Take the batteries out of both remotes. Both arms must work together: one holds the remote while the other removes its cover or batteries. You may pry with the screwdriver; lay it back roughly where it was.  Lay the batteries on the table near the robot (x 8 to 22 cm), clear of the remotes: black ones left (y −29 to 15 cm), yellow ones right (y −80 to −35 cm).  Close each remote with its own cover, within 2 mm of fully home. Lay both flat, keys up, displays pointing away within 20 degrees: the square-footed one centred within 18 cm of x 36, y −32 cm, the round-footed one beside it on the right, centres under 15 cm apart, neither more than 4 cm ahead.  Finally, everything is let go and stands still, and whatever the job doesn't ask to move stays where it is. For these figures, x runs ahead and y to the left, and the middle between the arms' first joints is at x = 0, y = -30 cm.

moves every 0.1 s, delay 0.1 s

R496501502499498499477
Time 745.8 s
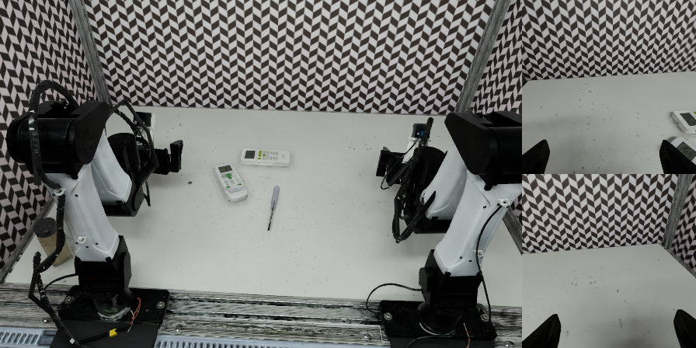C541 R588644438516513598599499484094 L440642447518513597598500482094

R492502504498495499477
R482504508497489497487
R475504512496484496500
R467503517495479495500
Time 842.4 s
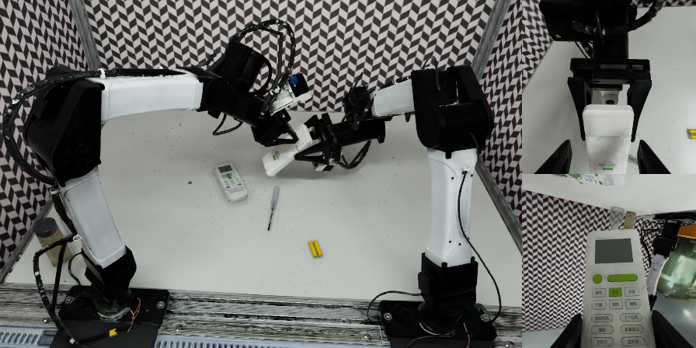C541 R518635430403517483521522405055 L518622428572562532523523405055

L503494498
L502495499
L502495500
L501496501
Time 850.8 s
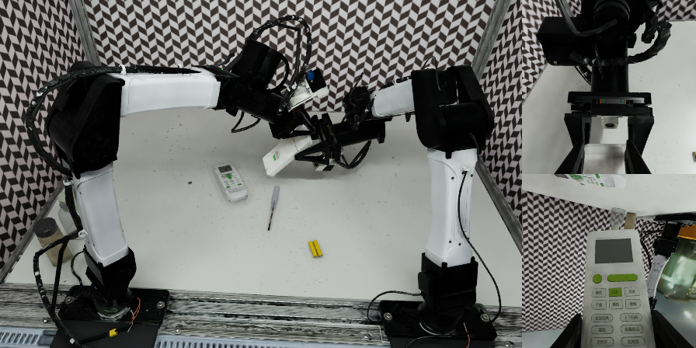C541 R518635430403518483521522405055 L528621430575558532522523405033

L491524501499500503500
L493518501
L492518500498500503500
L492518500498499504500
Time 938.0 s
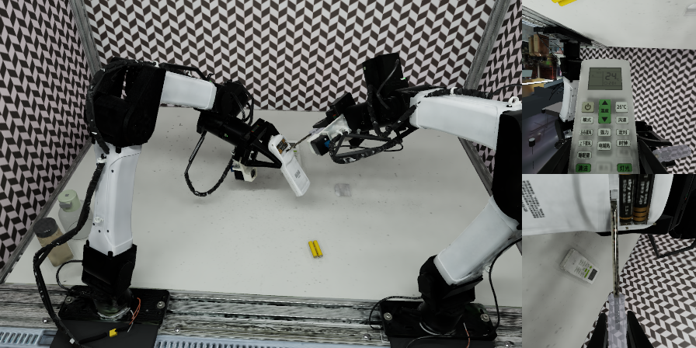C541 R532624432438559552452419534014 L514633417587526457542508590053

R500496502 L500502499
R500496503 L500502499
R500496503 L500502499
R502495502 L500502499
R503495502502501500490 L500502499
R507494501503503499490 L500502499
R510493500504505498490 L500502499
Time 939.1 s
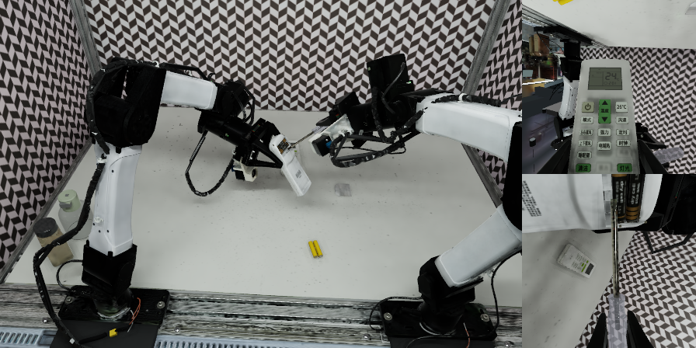C541 R534621430441556558453418532014 L515633417586526457542508590053

R517488494510523491490 L498503500
R520487495512526490490 L498503500
R519490496512528490490 L499503500
R520491496513529490490 L499503500
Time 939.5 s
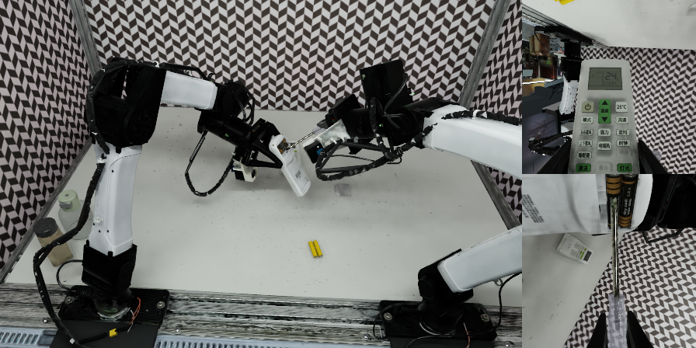C541 R533618424453553570452418530014 L515633416586526457542509590053

R519492496513531490490 L499503500
R519492497514531490490 L499503500
R521491502512526492490 L499503500
R521491503511524493490 L500502499
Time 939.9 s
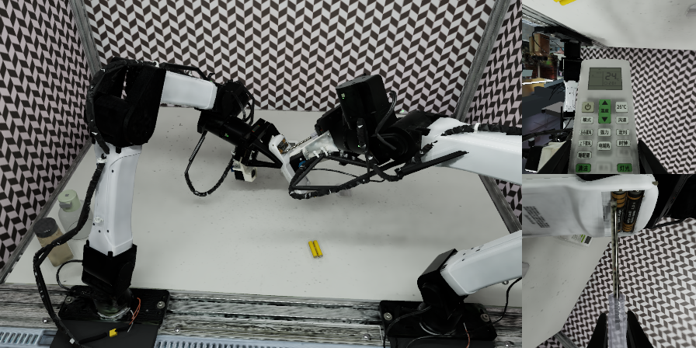C541 R532617419471549583450419530014 L515633417586526457542509590053

R520492503510522494490 L500502499
R516493500510521494490 L500502499
R514496501508517494490 L500502499
R515497503507516494490 L500502499
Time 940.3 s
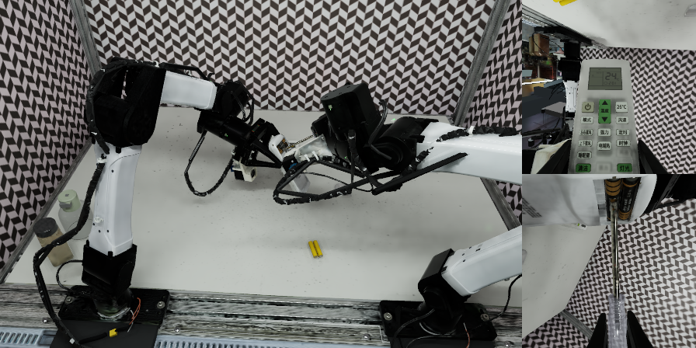C541 R532615417484542589451418530014 L515633417586526457542509590053

R514498503506515494490 L500502500
R511499504505513495490
R509500505504510496490
R510498506503509496490
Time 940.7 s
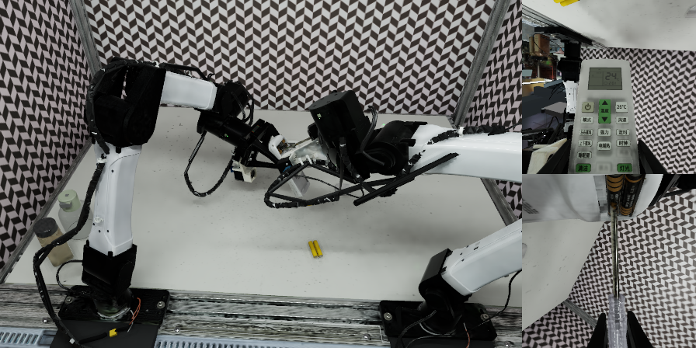C541 R533616417492539592452418531014 L514634417586526457542509590053

R508498506503507496490
R508498505502506496490
R508497504502506497490
R507497504502505497490
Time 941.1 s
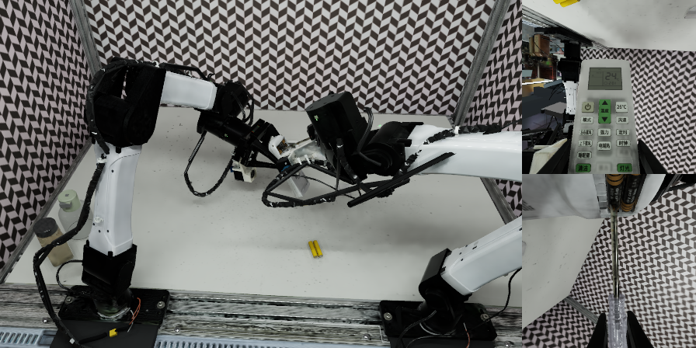C541 R533616417494538592453418531014 L514634417586526457542509590053

R507498504502505496490
R507497504502504497490
R505496503501503498490
R504495502
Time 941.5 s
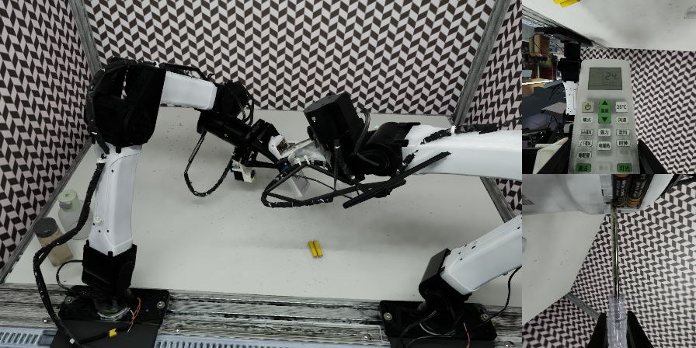C541 R534616418498538593452419532014 L514634417586527457542509590053

R502496501
R501497501
hold
hold
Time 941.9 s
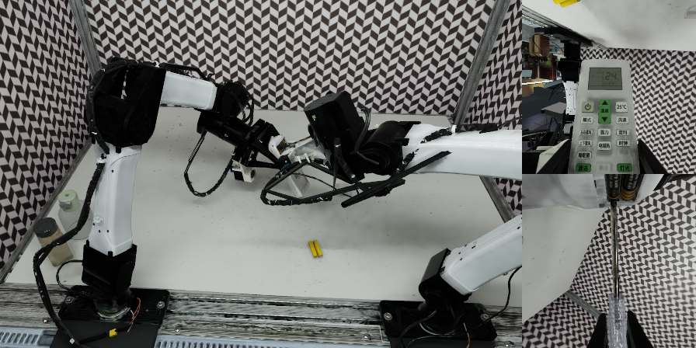C541 R534615418499537593452418532014 L514634417586527457542509590053

hold
hold
hold
hold
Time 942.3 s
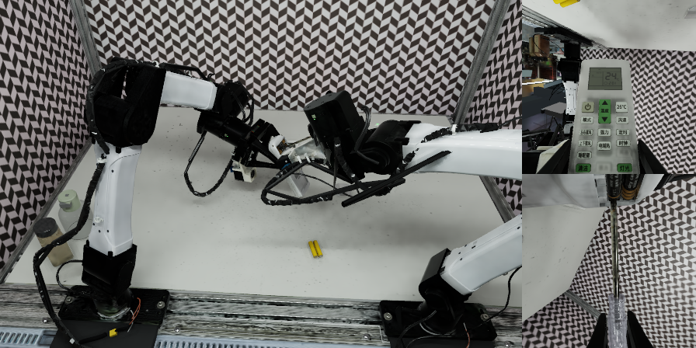C541 R534615418499537593452419532014 L514634417586527457542509590053

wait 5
R498501501
R497501502
R496501502
R496500502
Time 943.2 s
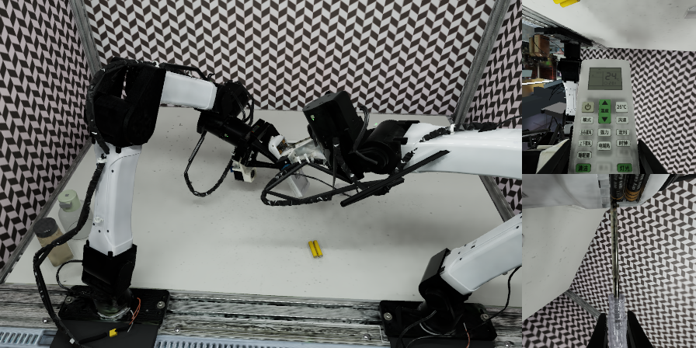C541 R534616418500538593451419533014 L514634417586526457542509590053

R497499501
R497499501
R497499501
R498499501
R498499501
R498499502
R498499503
R499500504
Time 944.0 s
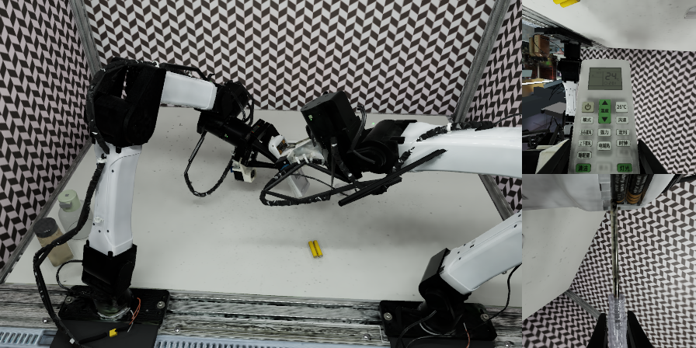C541 R534616419500538593450420533014 L515634417586527457542509590053

R499500504
R499501504
R499503503
R500504503
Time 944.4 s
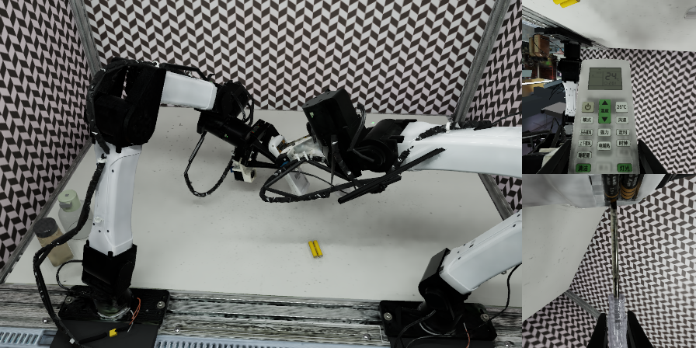C541 R534615420500537593452419532014 L514634417586527457542509590053

R500505502
R500505501
R500506499
R500506499
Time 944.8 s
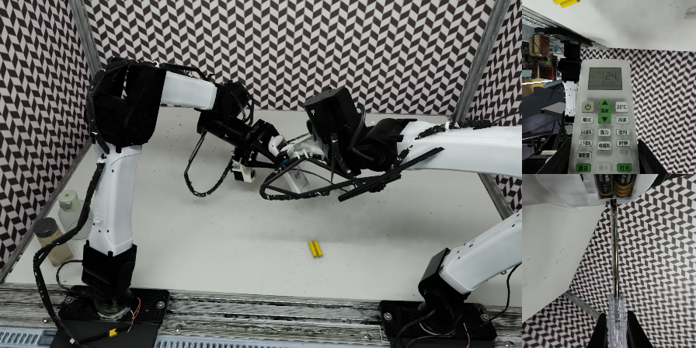C541 R534615421499537593452418532014 L514634417586527457542509590053

R501506499
R501506499
R501506499
R501506499
R501505499
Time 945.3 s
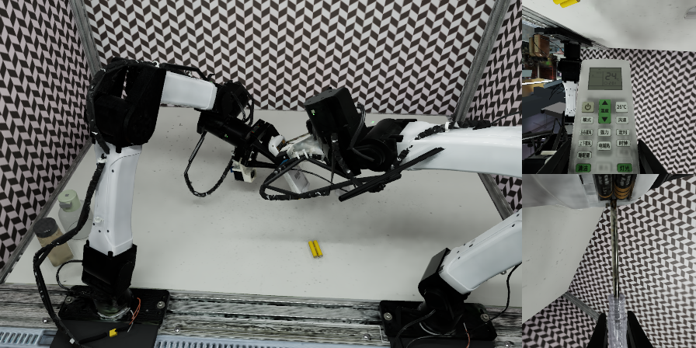C541 R534615421499537593452418532014 L514634417586526457542509590053

R501504499
R501503499
R501502499
R501502499
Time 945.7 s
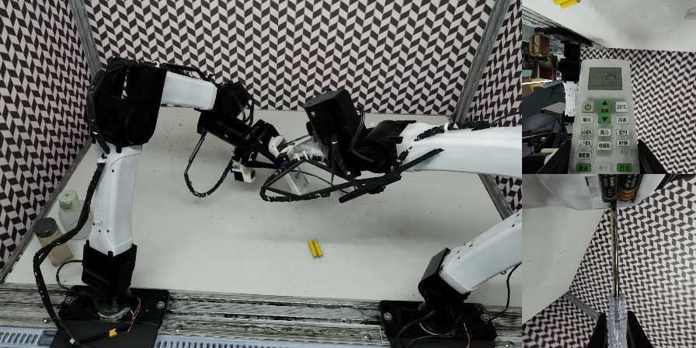C541 R534616421499537593452418532014 L515634417586527457542510590053

R501502499
R501502499
R501502499
R501502499
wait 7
R501501498
R501502498
R500502498
R501502498
hold
R500500498
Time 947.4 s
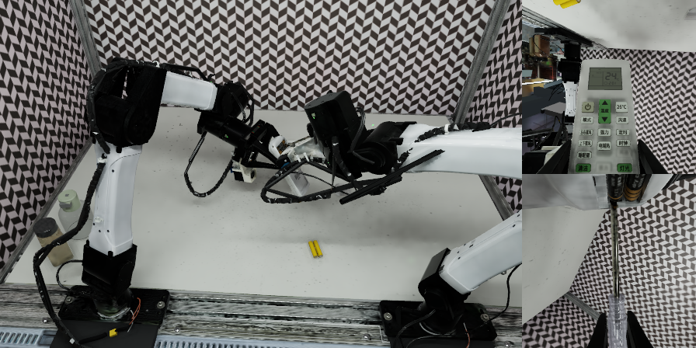C541 R534617421499537593452419532014 L515634417586527457542510590053

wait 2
R499499499
hold
R498500500
R497500501
R496501501
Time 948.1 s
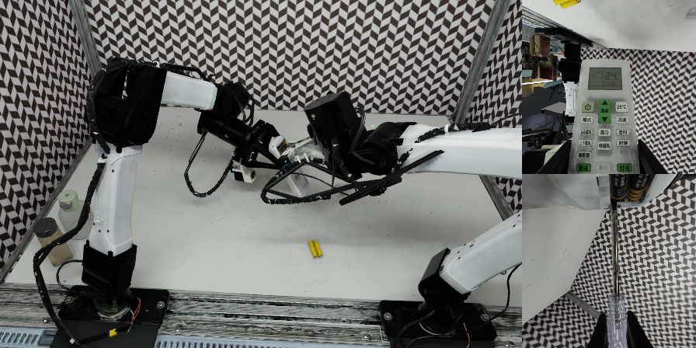C541 R535617421499537593452419533014 L515634417586527457542510590053

R494502502
R493502502500499500490
R492503503
R492503503
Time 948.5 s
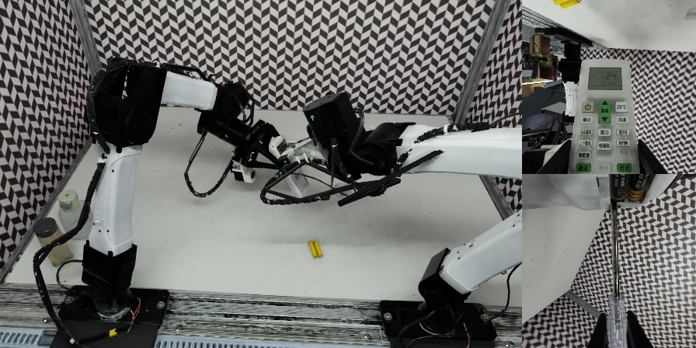C541 R534617421500537593452419533014 L515634417586527457542510590053

R492503503
R492503503
R492503503
R492503503
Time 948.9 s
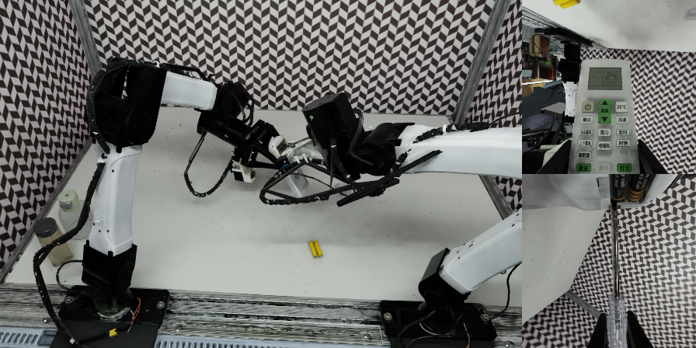C541 R534617421500537593452419532014 L514634417586527457542510590053

R493502502 L500499499
R494502501 L501498497
R495501501 L502497497
R495501500 L502497496
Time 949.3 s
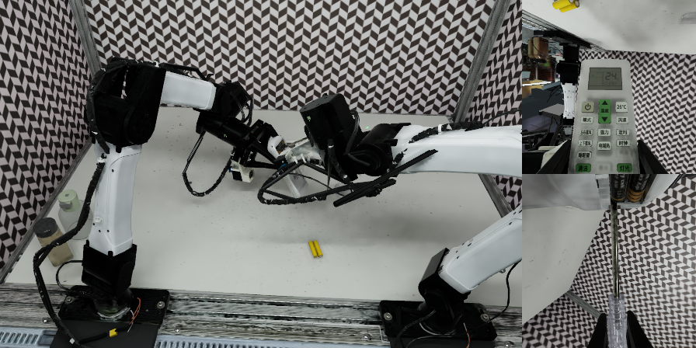C541 R534618421501537593452419532014 L514635418586528458541510591053

R496500500 L502497496
R497500500 L502497496
R497500500 L502497496
R497500500 L502497496
R497500500 L502497497
R497500500 L502497497
R497500500 L502497497
R497500500 L502497497
R497500500 L502497497
R497500500 L502497497
R497500500 L501497497
R497500500 L501497497
R497500500 L501497498
R497501500 L501498498
R497500500 L501498498
R497500500 L501498498
R497500500 L501498498
R497500500 L501498498
R497500500 L501498498
R497500500499497502490 L501498498
R497500501499497502490 L501498498
R496501502498495502490 L501498498
R496501502497494503490 L501498498
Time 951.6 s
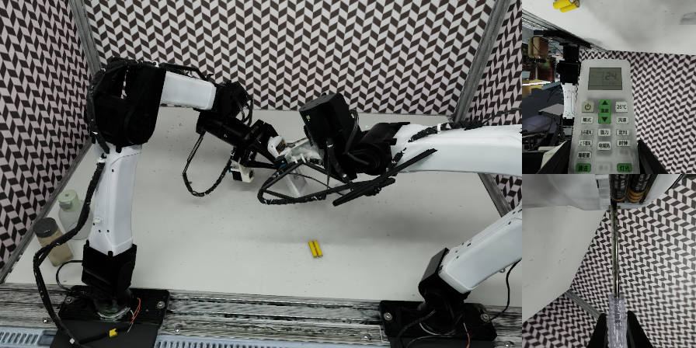C541 R534618421501537593451419533014 L514635418586528458541510591053

R495501503496492504490 L501498498
R494501503496491504490 L501498498
R494501503496491505490 L501498498
R493501503496491505490 L501498498
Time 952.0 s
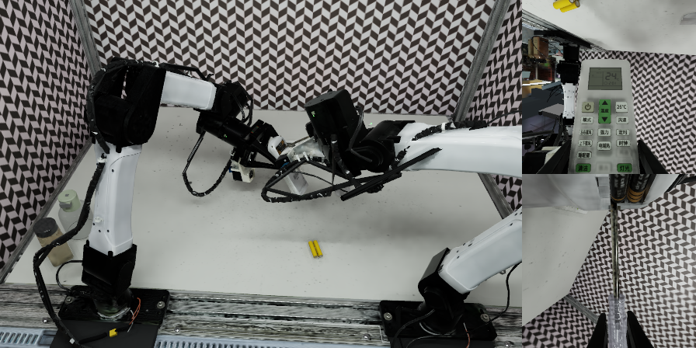C541 R534618423497539592451419533014 L514635417586528458541510591053

R494501503496491505490 L501498498
R494501503496491505490 L501498498
R494501503496491505490 L501498498
R494501502496491505490 L501498498
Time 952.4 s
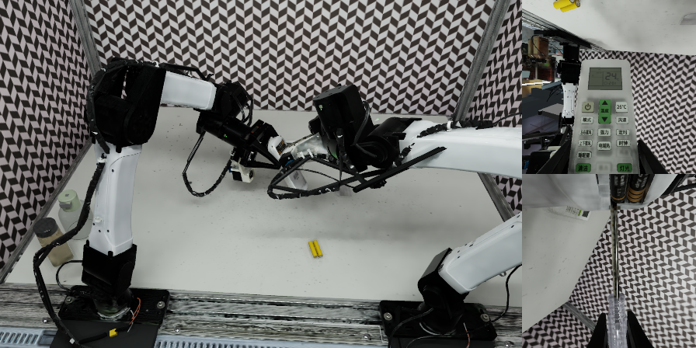C541 R534618424491542590451419533014 L514635417586528458541511591053

R494501502496491505490 L501498498
R494501502496491505490 L501498498
R493501502496491505490 L500498499
R493501501496491504490 L500498499
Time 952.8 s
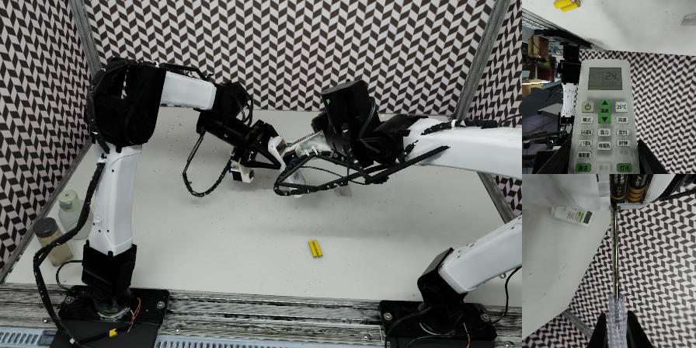C541 R534619425485545588451419533014 L514635417586528458541511591053

R493501501496491504490 L500498499
R493501501496490505490 L501498499
R493500501496490505490 L501497499
R493500501496490505490 L501498499
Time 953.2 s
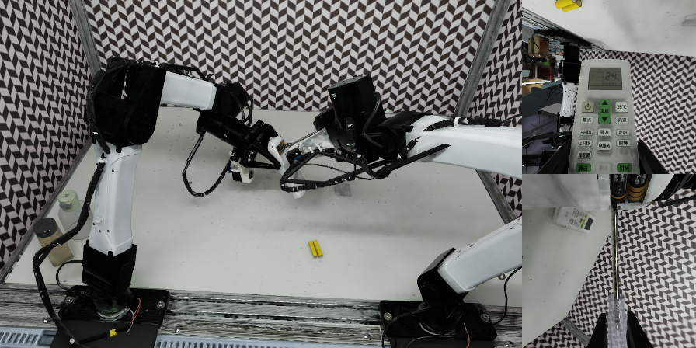C541 R534620427480548585451419534014 L514635417586528458541512591053

R492500501496491504490 L501497499
R492500500496491504490 L500498500
R492500500497492504490 L500498500
R492500499498493504490
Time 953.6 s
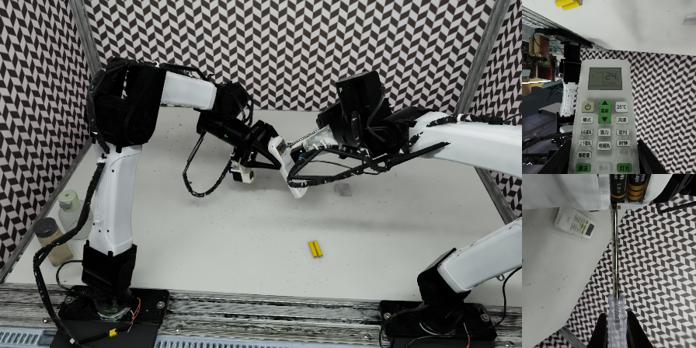C541 R535620428474551582451420534014 L514635417586527457541511590053

R492500498498494504490
R492500498499495504490
R492500498499495503490
R492500497499496503490
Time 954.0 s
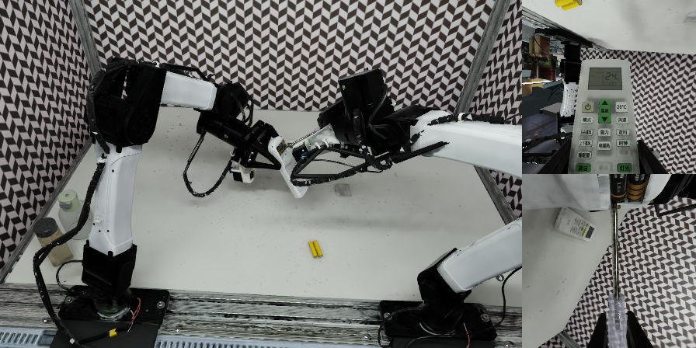C541 R535620428472551581451420534014 L514635417586527457541511590053

R492500497499496503490
R492500497499496503490
R492500497499496503490
R492500497499496503490
R492500497499496503490
R492500497499496503490
R492500497499496503490
R492500497499496503490
R492500497499496503490
R492500498499496503490
R492501498499495504490
R492501499498494504490
R492501499497493505490
